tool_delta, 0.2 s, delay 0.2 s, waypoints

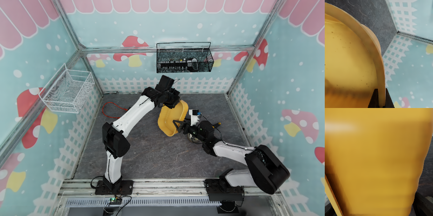R 107 688 450, -69 16 70, 66 54 52, 85. L 101 589 532, 62 65 44, 42 -75 52, 5. Camera 880, 0 78 62, 100 0 0

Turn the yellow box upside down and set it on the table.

R499501500500499500489 L500500501500500500495
